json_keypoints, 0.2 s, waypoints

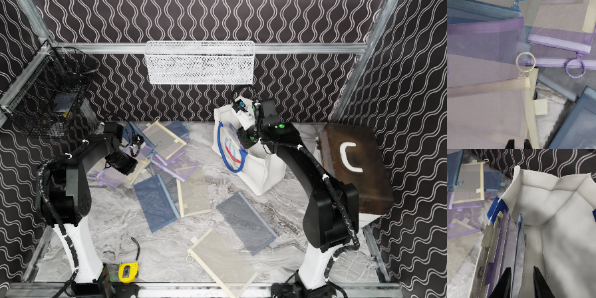R 474 -124 232, 64 36 -68, 58 -80 12, 25. L 440 314 53, 24 -5 -97, -52 -85 -8, 12. Camera -129 -55 885, 63 0 -78, 0 -100 0
{"right": {"points": [396.7, -168.0, 313.5, 460.6, -106.5, 229.6, 486.6, -142.4, 234.9]}, "left": {"points": [410.3, 320.3, 169.3, 431.4, 300.4, 51.8, 447.9, 327.2, 54.5]}}

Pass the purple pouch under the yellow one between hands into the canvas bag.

{"right": {"points": [369.8, -183.1, 344.1, 434.8, -112.4, 268.0, 464.7, -151.4, 273.3]}, "left": {"points": [384.6, 305.1, 221.0, 419.0, 286.2, 107.1, 429.4, 303.2, 109.2]}}
